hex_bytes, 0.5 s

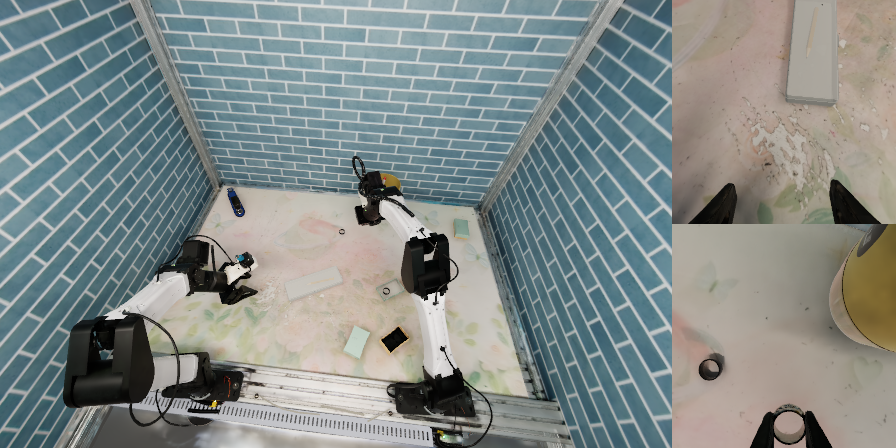R 120 776 663, -10 90 43, 97 -1 25, 20. L -249 773 396, 63 71 31, 46 -2 -89, 60. Camera 861, 1 77 64, 100 -2 0

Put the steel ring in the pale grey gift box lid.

8098067FD8007F9800FFF8008008008008008005C1
